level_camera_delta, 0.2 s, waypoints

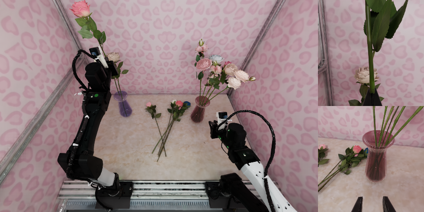R 297 644 409, -16 37 92, 99 0 17, 25. L -265 354 600, -12 -13 98, 99 -10 11, 1. Camera 885, -1 77 64, 100 2 0

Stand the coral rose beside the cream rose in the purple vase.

R500500500500500500501 L485510555506508501499
